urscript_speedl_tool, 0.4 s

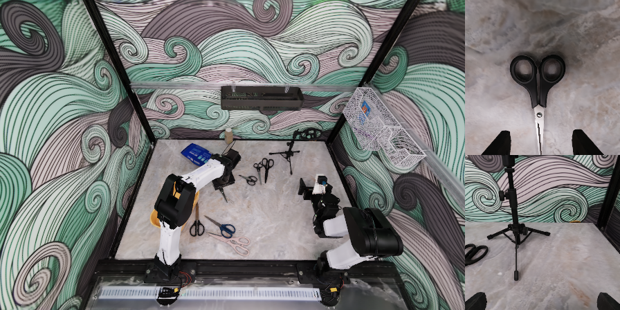R 386 768 485, 6 12 99, 100 -4 -6, 89. L -45 819 496, -9 97 24, 92 -2 39, 48. Camera 893, 1 77 64, 100 -1 0

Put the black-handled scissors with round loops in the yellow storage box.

speedl(in_tool([0.000, 0.000, 0.000, 0.00, 0.00, 0.00]), a=5) # right
rq_move(0) # right
speedl(in_tool([0.004, 0.007, 0.028, -0.01, 0.02, -0.01]), a=5) # left
rq_move(115) # left
